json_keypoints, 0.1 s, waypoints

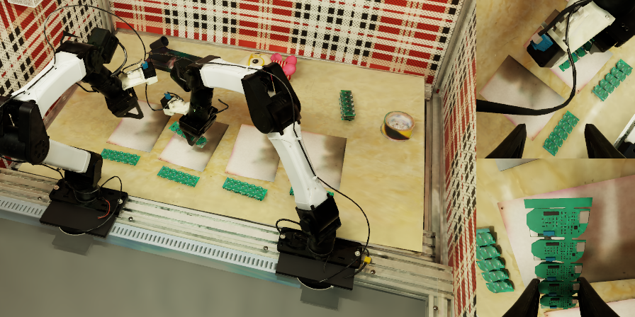R 242 86 63, -1 16 -99, 97 -25 -5, 36. L 204 234 175, 35 -37 -86, -81 -58 -8, 58. Camera -705 -290 1068, 66 18 -73, 26 -97 0
{"right": {"points": [242.5, 66.6, 181.0, 214.5, 93.1, 64.0, 268.8, 78.9, 61.3]}, "left": {"points": [162.4, 278.1, 278.7, 172.8, 211.6, 172.0, 236.0, 256.6, 178.4]}}

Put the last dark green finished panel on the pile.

{"right": {"points": [239.0, 79.6, 169.3, 214.0, 85.2, 49.8, 259.6, 78.9, 48.8]}, "left": {"points": [155.3, 283.2, 276.2, 150.6, 233.9, 160.1, 218.1, 272.5, 167.2]}}
